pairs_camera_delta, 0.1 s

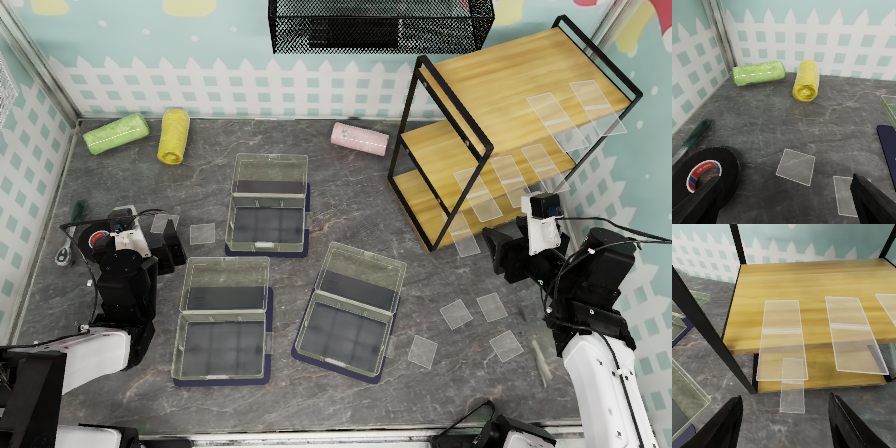R 292 9 766, -32 -55 77, 94 -27 20, 62. L -361 15 835, -24 -67 70, 97 -18 17, 93. Camera 863, 4 -47 -88

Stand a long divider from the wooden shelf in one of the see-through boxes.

R: position x=-3 y=-3 z=+5 grip=-1
